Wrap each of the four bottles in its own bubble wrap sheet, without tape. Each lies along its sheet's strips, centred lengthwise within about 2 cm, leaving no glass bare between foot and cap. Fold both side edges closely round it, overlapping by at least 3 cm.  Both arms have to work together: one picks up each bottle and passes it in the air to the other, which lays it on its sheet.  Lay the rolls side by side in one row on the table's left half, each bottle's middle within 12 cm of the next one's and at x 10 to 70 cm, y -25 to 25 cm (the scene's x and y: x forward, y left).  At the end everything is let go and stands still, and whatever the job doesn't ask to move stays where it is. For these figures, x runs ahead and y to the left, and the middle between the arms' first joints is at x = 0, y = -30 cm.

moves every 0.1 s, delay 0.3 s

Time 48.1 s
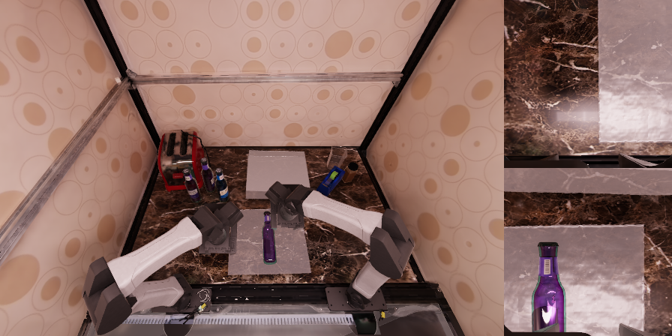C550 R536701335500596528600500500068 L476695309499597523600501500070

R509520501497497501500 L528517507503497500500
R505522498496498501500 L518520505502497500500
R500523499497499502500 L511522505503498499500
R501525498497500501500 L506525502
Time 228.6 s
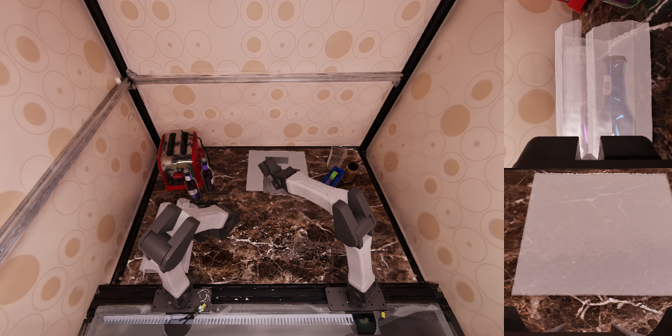C550 R527702382503578562600499496050 L433703329416544532546589498000

L527505505503499497500
L528508503502499497500
L529510502502499495500
L529510501502498494500
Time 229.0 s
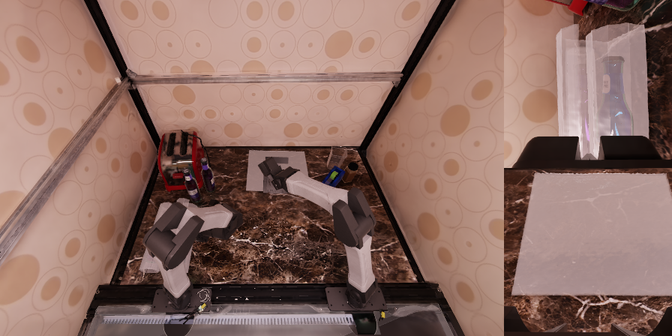C550 R527702382503578562600499496050 L436702329416542533544590497000

L529507501501498487500
L531505501501498481500
L527498500499498476500
L524490501499499472500
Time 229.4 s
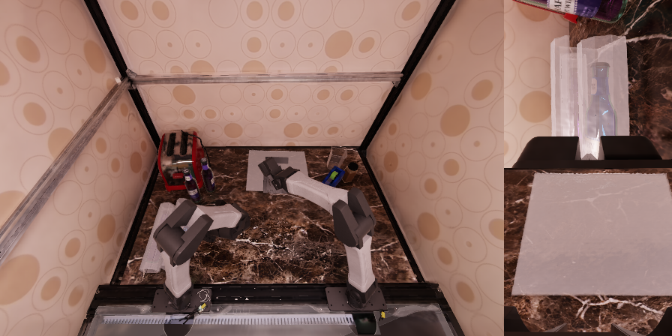C550 R527702382503578562600499496050 L442703330417544534547588498000

L516485501497499471500
L509482500495499472500
L505481500493500472500
L507480501494501471500
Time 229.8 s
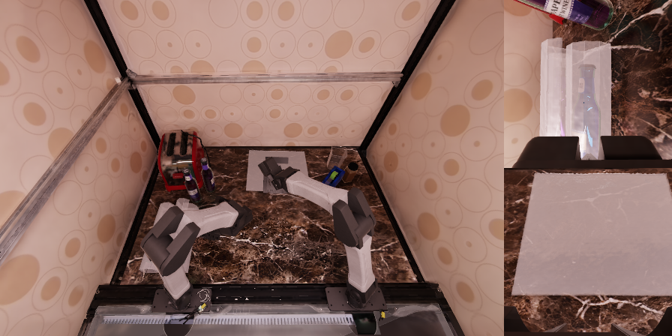C550 R527702382503578562600499496050 L448702330428561534565576501000

L503483502494503472500
L499486502495504472500
L493490501495505473500
L489492501495506474500
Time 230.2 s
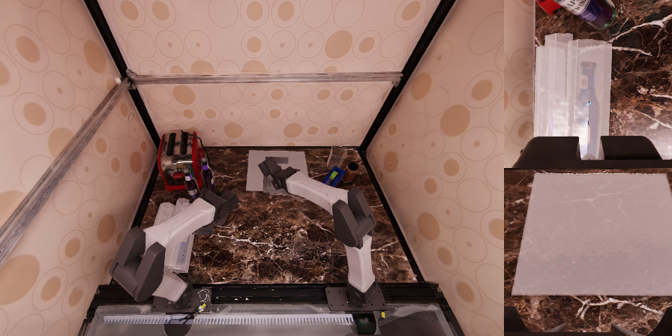C550 R527702382503578562600499496050 L446696329447579529584555504000

L489494501495507476500
L492496501496509478500
L496496503498509481500
L502496504500509486500
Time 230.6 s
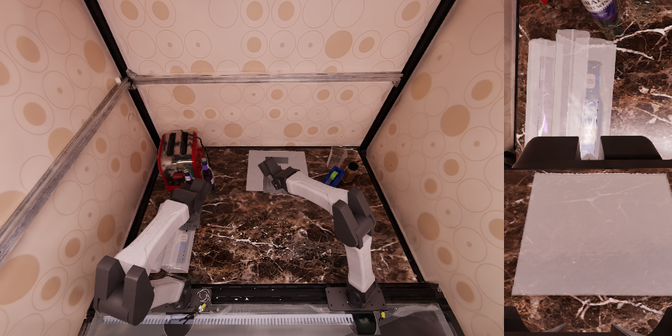C550 R527702382503578562600499496050 L439692329468591526595532507000

L503495506501507488500
L502494506501506489500
L500493507501504489500
L499492508502504490500
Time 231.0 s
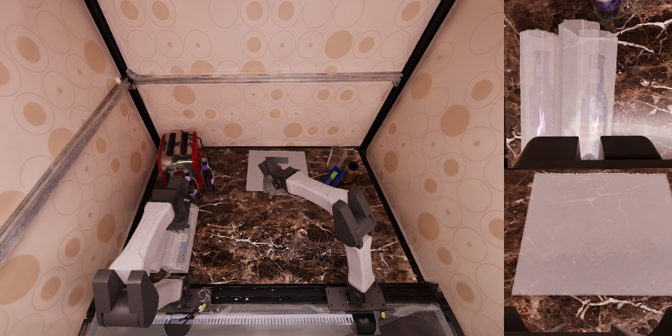C550 R527702382503578562600499496050 L435693328483596523599517504000

L499491508502504490500
L499492507501504490500
L500493507501503492500
L503494507500503494500
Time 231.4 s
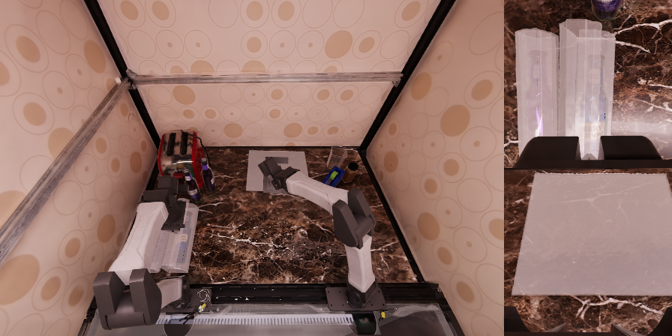C550 R527702382503578562600499496050 L432692328491597523600508503000

L505496506500503496500
L505496506500502496500
L504496506500502497500
L503496506500501497500
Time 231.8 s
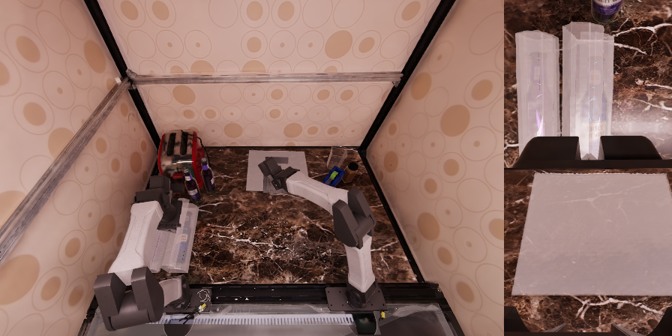C550 R527702382503578562600499496050 L431691328497597524600503502000

L502497505
L501498502
hold
hold
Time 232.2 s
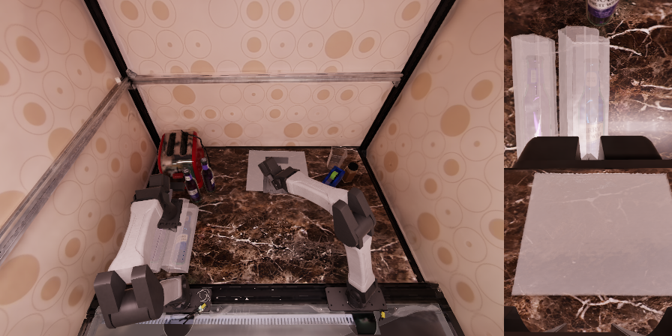C550 R527702382503578562600499496050 L432691329499597524600501500000

hold
hold
hold
L486501501
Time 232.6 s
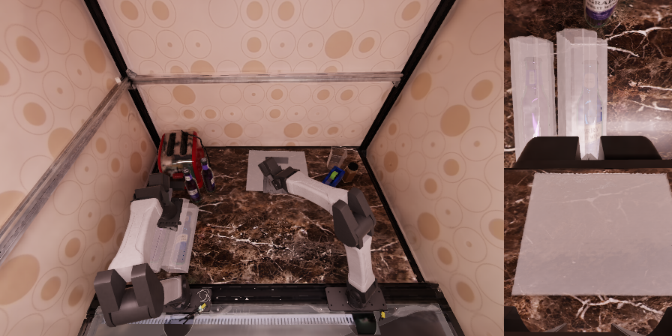C550 R527702382503578562600499496050 L432690329500597524600499500000

L472502502
L465506502
L467508502500504501500
L476514504501505501500
L483518504502505501500
L496521501501504500500
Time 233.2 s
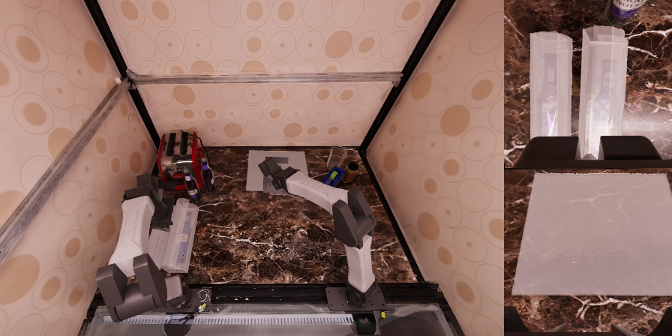C550 R527702382503578562600499496050 L423692329500597522600499504000

L506526494498503499500
L515525492496502498500
L519520493497501498500
L523516494
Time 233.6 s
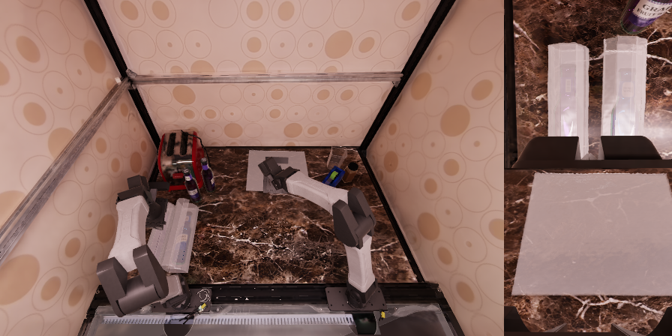C550 R527702382503578562600499496050 L417695332499596527600501502000

L525514494
L525511493
L524508494
L523507494499497501500
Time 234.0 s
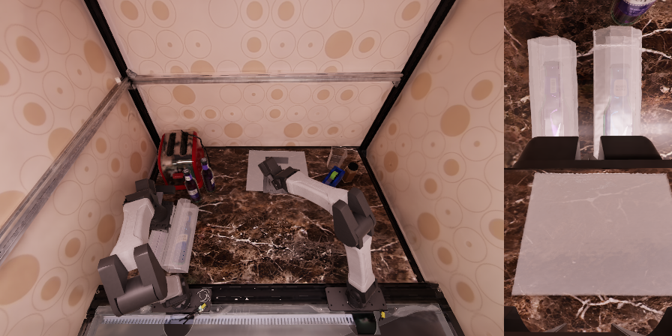C550 R527702382503578562600499496050 L422700331501597525600499499000

L523507494499496502500
L522507493499496502500
L521507492500496502500
L520509493500496502500
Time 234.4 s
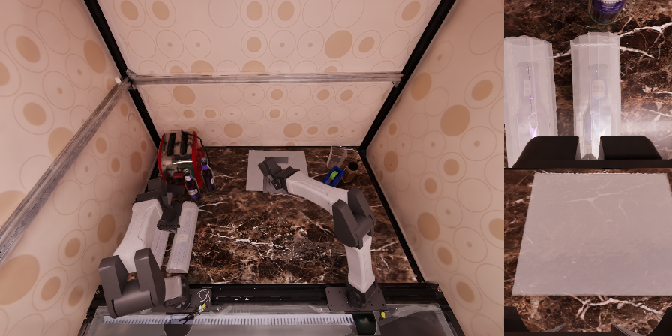C550 R527702382503578562600499496050 L429701332503597524600498497000

L519511493500496502500
L517514493499496501500
L515517492499496501500
L512519492499497502500
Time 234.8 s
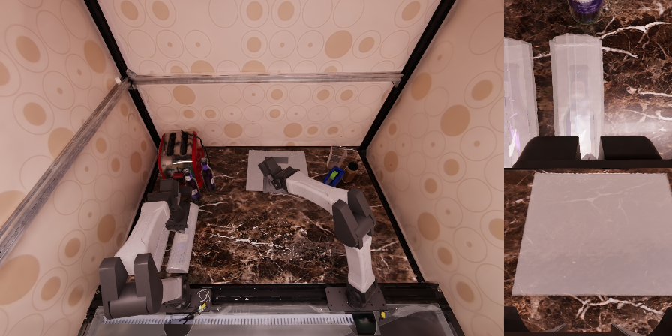C550 R527702382503578562600499496050 L437702332502597524600498497000

L511521491499497502500
L506521491498497502500
L503521490498497502500
L500520490497498502500
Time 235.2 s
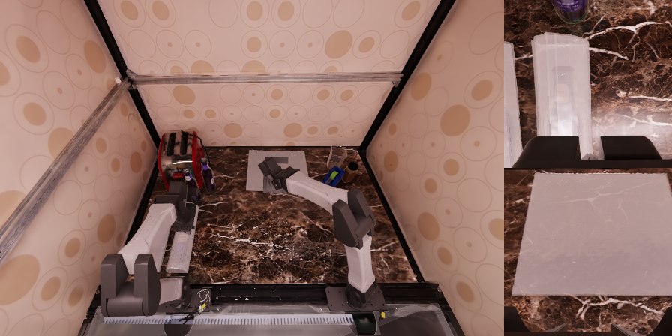C550 R527702382503578562600499496050 L441705332502597525600498498000

L499520489497498502500
L499517490497499502500
L499514490497499502500
L499511491497499502500
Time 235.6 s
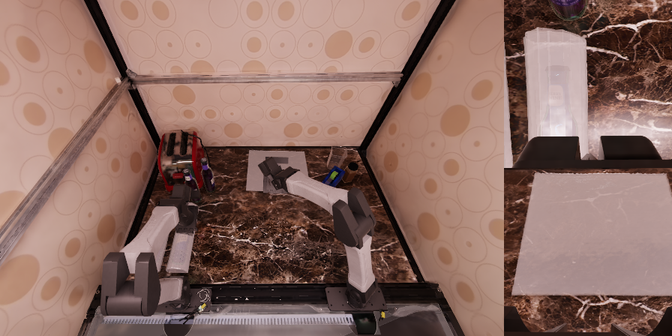C550 R527702382503578562600499496050 L442709332502596526600498499000

L499510491497499502500
L506506491497499502500
L512501491497499502500
L511485492
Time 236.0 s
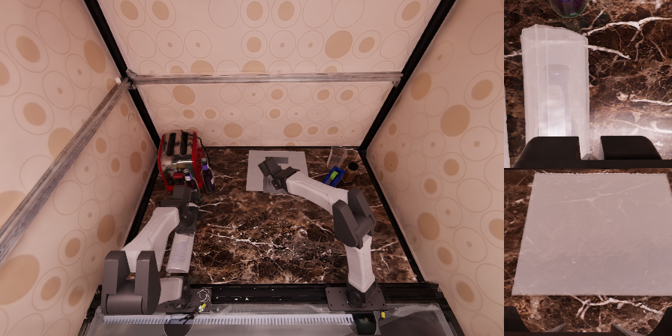C550 R527702382503578562600499496050 L442710332502597526600498499000

L506470495
L497458505504497501500
L492455512507498500500
L484459508506499500500
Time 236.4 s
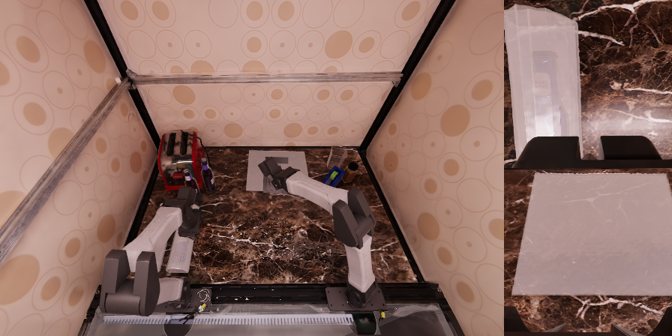C550 R527702382503578562600499496050 L445709328501598519600499499000

L478464506505500500500
L485475505505501501500
L494485505505503500500
L500491503504503500500
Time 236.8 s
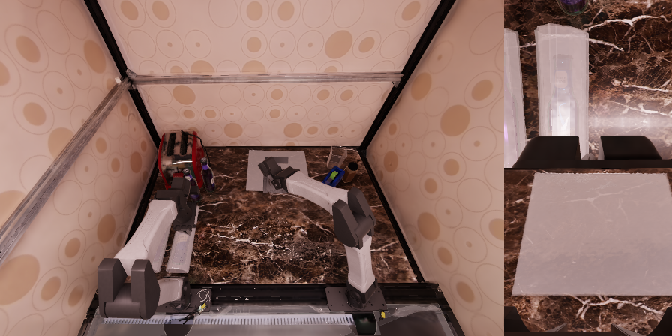C550 R527702382503578562600499496050 L442697329500598519600500502000

L500492502503502499500
L500492501503501499500
L500492502503501499500
L501493502504501500500
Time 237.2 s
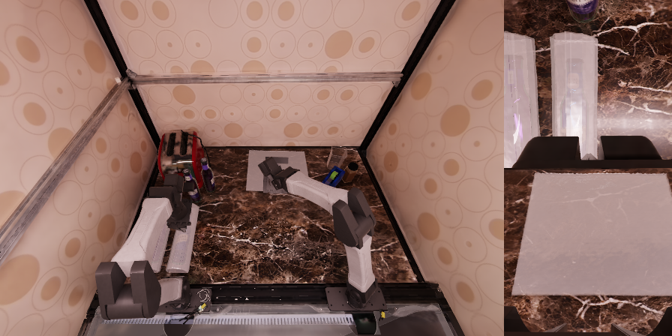C550 R527702382503578562600499496050 L439694330499598521600501501000

L501495502
L500498501
hold
hold
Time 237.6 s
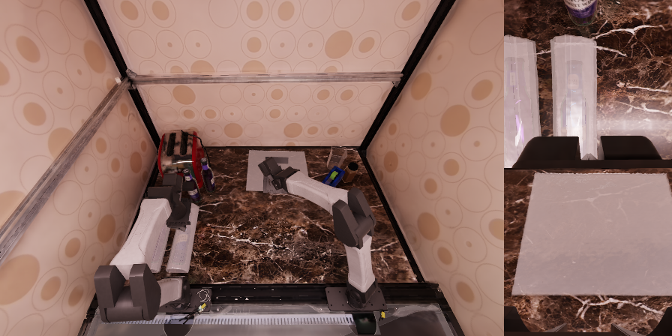C550 R527702382503578562600499496050 L439692330500597523600500500000

hold
L486504500500500497500
L472508499500500493500
L472509499500501493500
L473514498499504492500
L471518497498505490500
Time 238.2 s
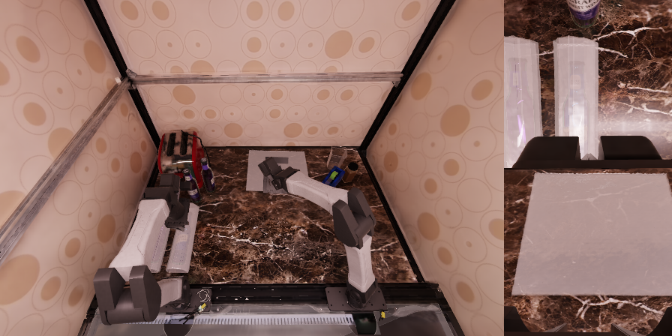C550 R527702382503578562600499496050 L436692330501597524600498502000

L477517497498505492500
L484522499499506494500
L489528501499505495500
L492537497497504496500
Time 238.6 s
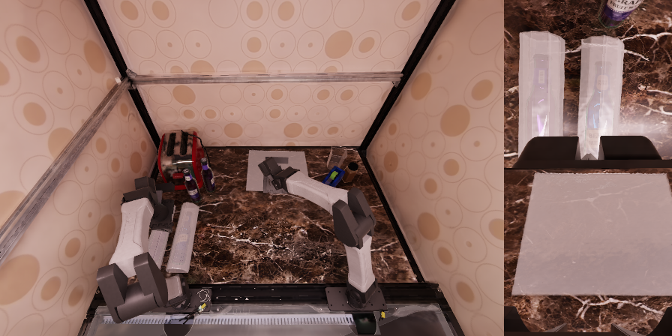C550 R527702382503578562600499496050 L425694329508596525599491505000

L497544490494503496500
L502541488494502496500
L504537489494501496500
L506533489495500496500
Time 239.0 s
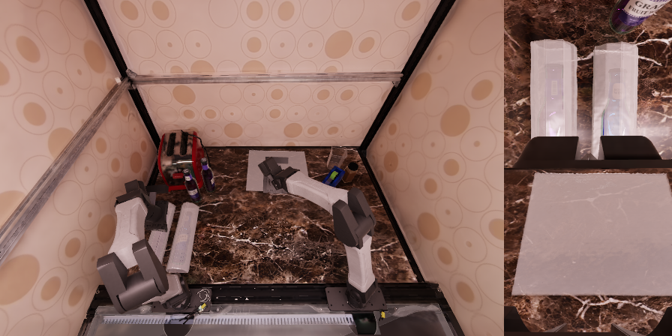C550 R527702382503578562600499496050 L419700332511595529599489501000

L507530488495500496500
L510524487494500496500
L512519488494500496500
L513516489495499496500
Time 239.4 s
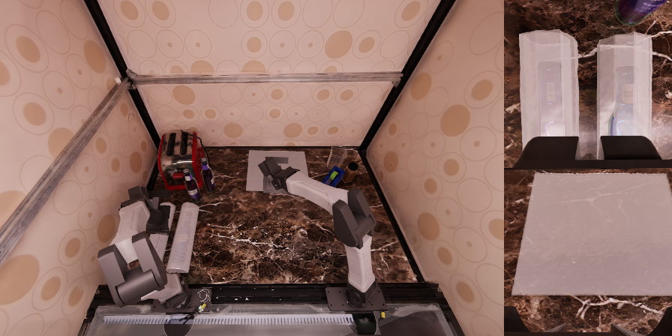C550 R527702382503578562600499496050 L419708332512595529599488499000

L514515489495499495500
L516514490495499495500
L517513491495499495500
L515512491495499495500
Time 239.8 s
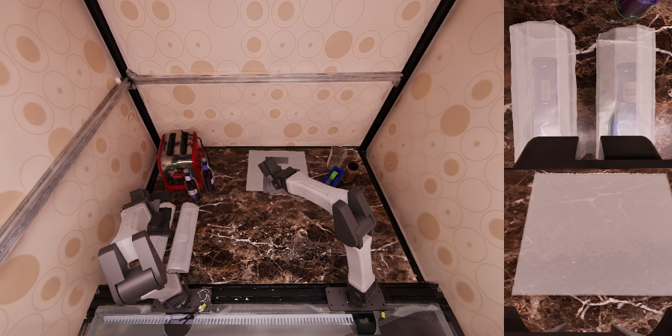C550 R527702382503578562600499496050 L420710331513595528599487500000

L512512490496499496500
L504510490496499498500
L497508490495499500500
L495497490496499501500
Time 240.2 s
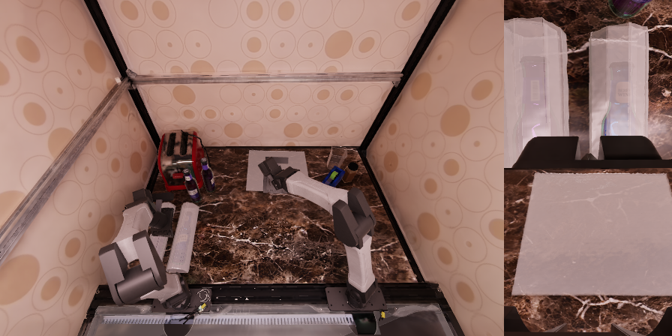C550 R527702382503578562600499496050 L422710331515595528599485499000

L494487491496499501500
L494473495498499502500
L494463501501499504500
L501461502505499508500
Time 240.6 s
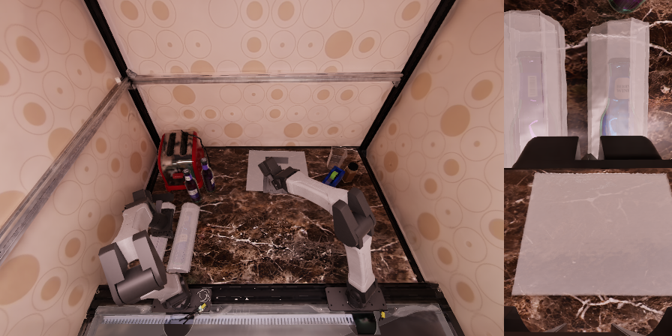C550 R527702382503578562600499496050 L423710329516595525599483500000

L506463502507499511500
L513466498507498512500
L516467498508497513500
L510479498505495509500
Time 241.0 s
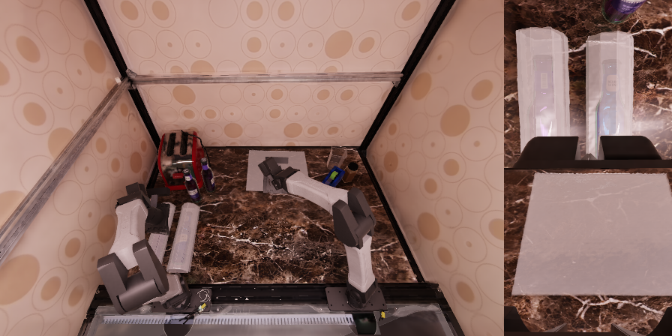C550 R527702382503578562600499496050 L422698329513595528599487499000

L502491498501494505500
L497501497498494503500
L498503496497496502500
L499503497497497501500
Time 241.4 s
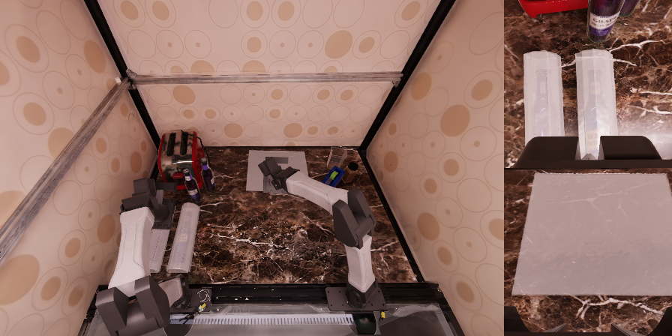C550 R527702382503578562600499496050 L428688330504592538600497496000

L499503497497498501500
L500503498
L500503499
L500503499
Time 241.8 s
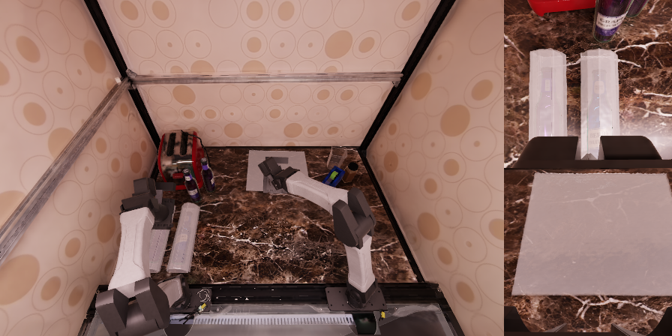C550 R527702382503578562600499496050 L427688330501593537600499499000

L500502499
L500502499
hold
hold
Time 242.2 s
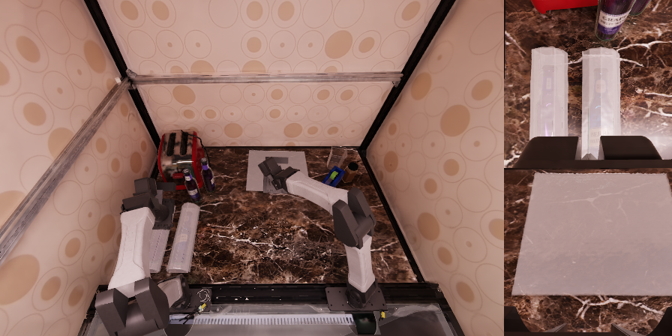C550 R527702382503578562600499496050 L427688329500593536600500501000

hold
R501507512 L505479509510500500525
R502514524497500500500 L509458519520499500525
R501519533495500500505 L512441528529498501540
R505519538495500500505 L514433533533498501524
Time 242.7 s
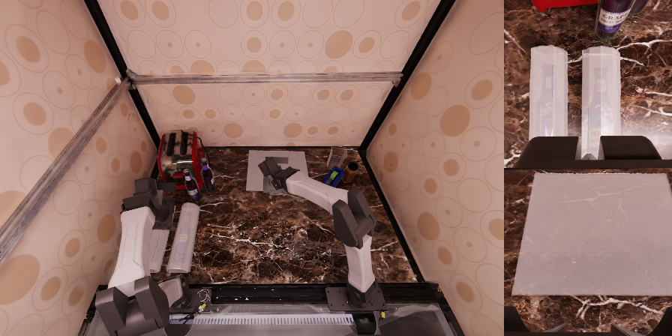C550 R527703382503578562600499496050 L427688329500593536600500501003

R505515530497500500500 L516443536530498499524
R502511522 L516455539526498498509
R500509512 L514471543522497498505
R499509507 L513479546520497498500
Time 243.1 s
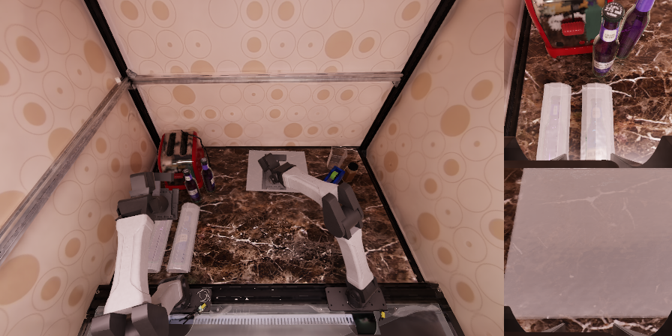C550 R528710391504581558600499495055 L430672338497580560600503501053

R500509507 L511489548517496498500
R502511505 L510500548514496498500
R504515503 L505510528506496499500
R505519501 L501516508499497499500
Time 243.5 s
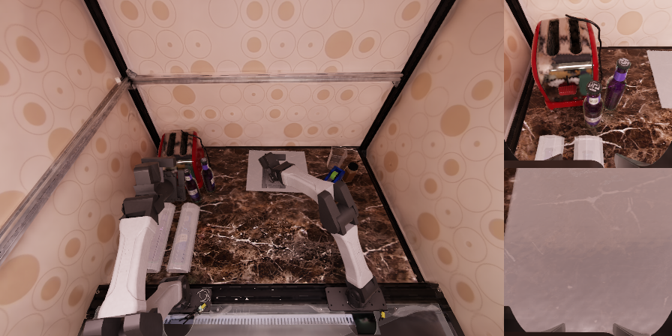C550 R527713395503582558600499496055 L435659356498558582600502501061

R507519499496500498500 L498513498498497499500
R508516497496500498500 L499509499
R507511498497500498500 L499509498
R507508498 L500508498
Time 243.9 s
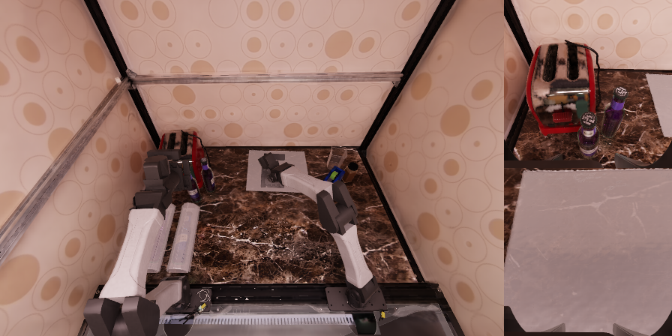C550 R526715396502580559600501496055 L437659365496550587600501504061

R507508499 L500506498
R507507498 L500502499
R506507498
R505507498
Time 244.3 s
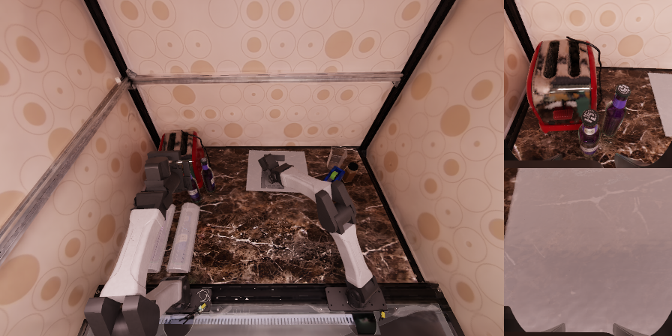C550 R526716396502581559600501496055 L437661365495551586600500505061

R503506498
R502505498 L500498499
R502505498
R502505498 L500498499
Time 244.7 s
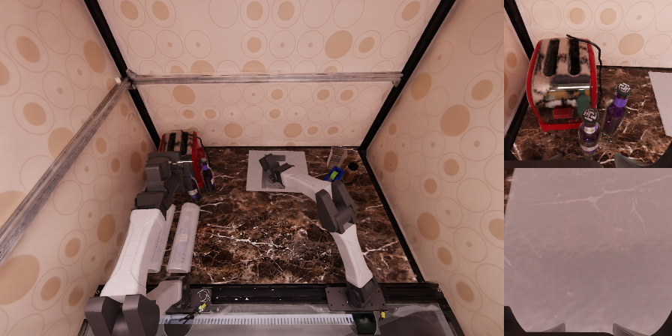C550 R527717396502581558600500496055 L437661365495551586600500505061

R502505498
R502505498
R502505498
R502505498
R501504498
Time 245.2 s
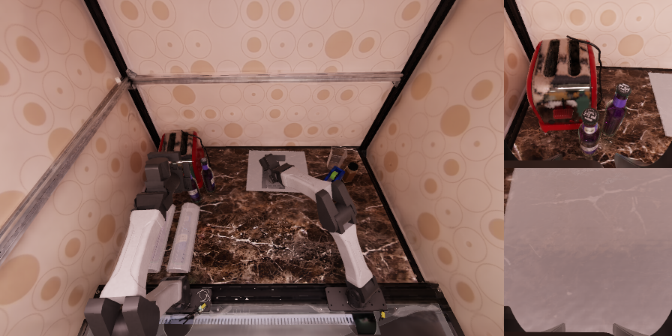C550 R527717396503581558600500496055 L437661365495551586600500505061

R501504498
R501504498
R501504498
R501504499
R501504499
R501504499
R501504499
R501504499
R501503499
R501504499
R501504497 L500511511
R500504495 L500521522
R500504493 L500532528
R500505491 L500542529494501500500
R499505489 L501538526494501500495
R499505487 L501530524496501500495
R498505486 L501523521497500500495
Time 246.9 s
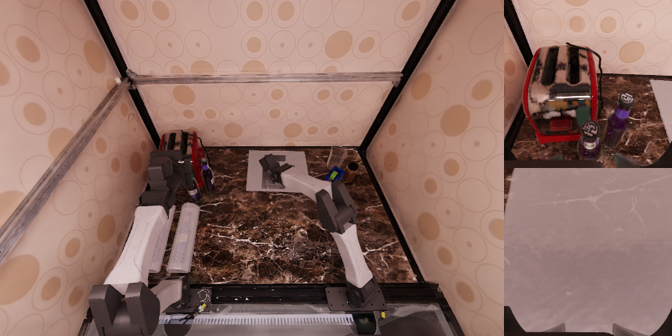C550 R527717396502581558600500496055 L436665372495547588600500505061

R498504486 L501521519497500500500
R497504486 L501517512496501500480
R496504485 L501511507497500500485
R494504484 L501505505498500500477
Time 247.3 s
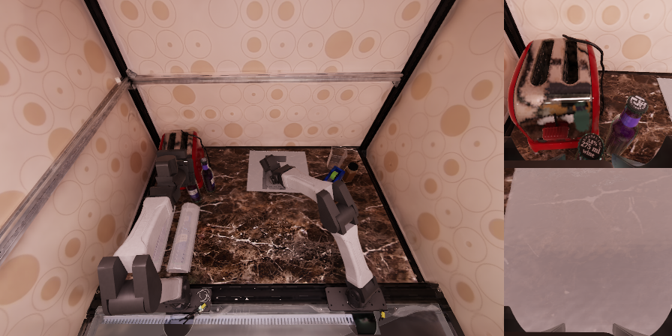C550 R528717396503580559600499496055 L436672380495548587600500505052

R493504482 L501504504498500501486
R491504478497498502500 L500504504499500501473
R489504473496498502500 L501504505499500500473
R486503469495497503500 L501504504498500500474
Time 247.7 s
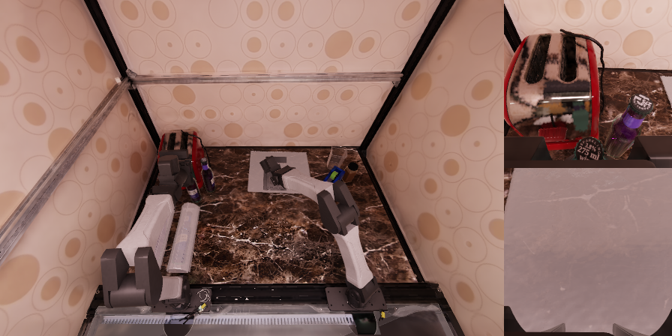C550 R530717394505580560600498495055 L436675381495550587600500505027

R483503467494496503500 L501504503
R482503465494495504500 L500488502
R480503463494495504500 L500473500
R481502467495495504500 L500470501
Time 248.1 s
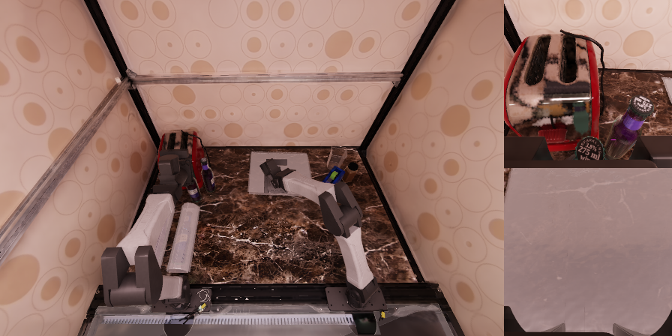C550 R530717390506580559600496495055 L436675382495550587600500505027

R479501463494495504500 L500455504505500500490
R479501456493495504500 L500441506508500500490
R479501459494495504500 L500438508510500500490
R478500453493495504500 L502426510514501501490
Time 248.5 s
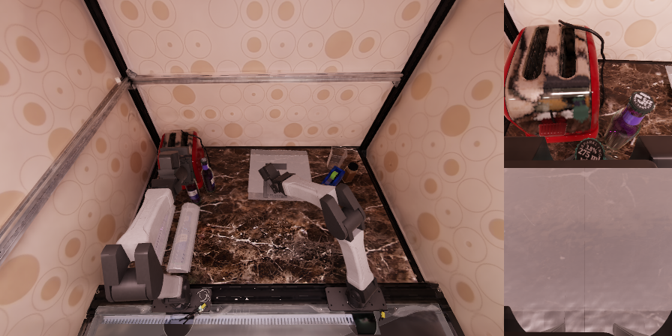C550 R529717384506582557600496495055 L436674380495558582600501505027

R479500449493496503500 L504420508514502501490
R481500457494496503500 L503433506513502500490
R481499456494496503500 L511442499514505500490
R482499453494497503500 L520450488512509500490
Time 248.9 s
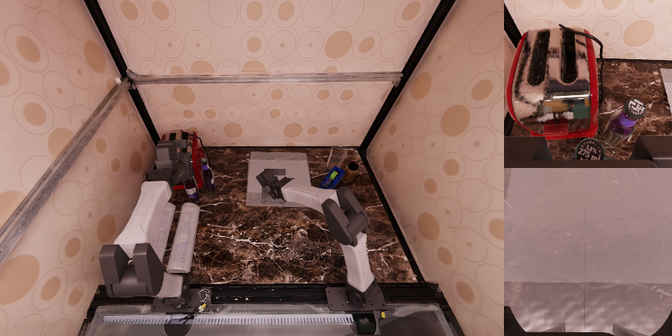C550 R527717374505584555600497496055 L437667380496561579600501505027

R484499459494497503500 L519455487511508500490
R483498456494496503500 L524447483514510499490
R483498453494497503500 L527439479517512499490
R485498458494497503500 L522441480516510499490
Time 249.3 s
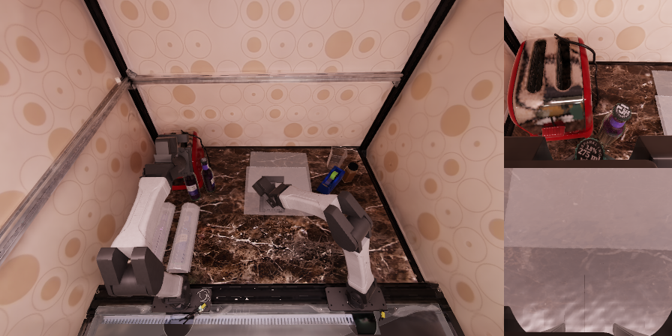C550 R524718364505586551600497496055 L440662379499562578600501501027

R483498456495497503500 L524444478515511499490
R484498453494497503500 L525448477514512499490
R485498456494497503500 L521451479514510499490
R484499454494497503500 L524447478515511498490
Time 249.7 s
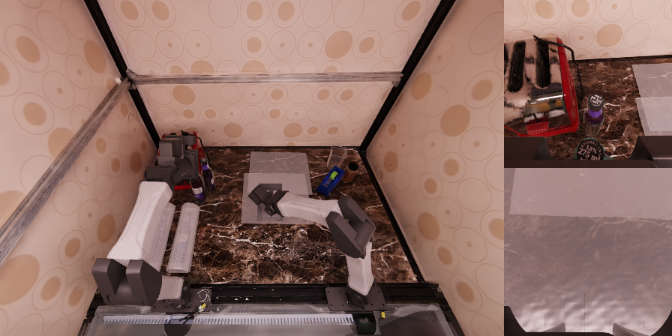C550 R522718354505587548600497497055 L448658374507561579600500491027

R484499451494497504500 L526447476515512497490
R485499454494497503500 L522451478514511497490
R484499451494497503500 L524449478515511497490
R484499449493497503500 L525448475515512497490
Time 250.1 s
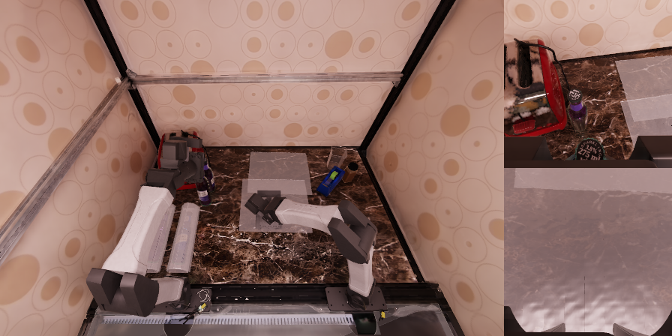C550 R520718344505589546600496496055 L455655368515562577598500481027

R486499453494497503500 L521450477514510497490
R486500451493497504500 L522447477515510496490
R486500448493498504500 L524445476515511496490
R487500452493498503500 L520447478515510495490
